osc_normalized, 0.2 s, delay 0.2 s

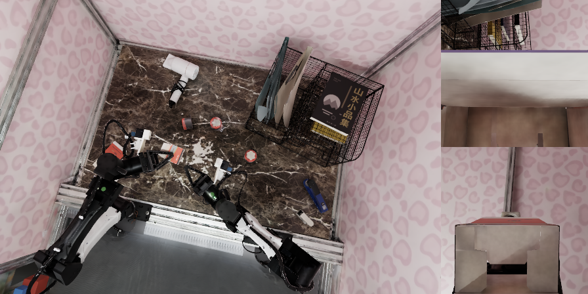R 203 50 256, 56 81 15, 8 13 -99, 0. L 233 116 275, 47 -88 -11, -6 -15 99, 81. Camera 159 -73 1068, 17 4 -98, 20 -98 0

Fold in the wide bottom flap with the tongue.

[0.024, 0.056, 0.009, 0.005, 0.007, 0.000, 1.00, 0.003, 0.004, -0.001, 0.000, -0.001, 0.002, -0.45]
